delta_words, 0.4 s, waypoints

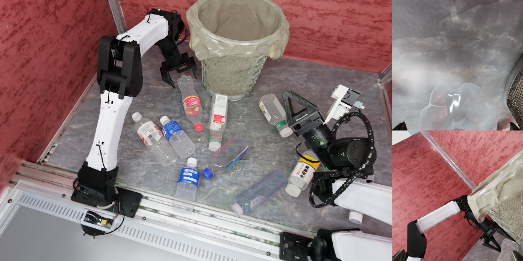R 226 432 362, -53 -33 78, 45 67 59, 84. L -43 654 622, 32 94 -12, 93 -29 24, 81. Camera 701, 0 85 52, 100 0 0

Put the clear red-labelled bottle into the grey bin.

R right 0 tipaway 0 open 1 L right 2 down 16 near 1 cw 1 tipleft 1 close 1
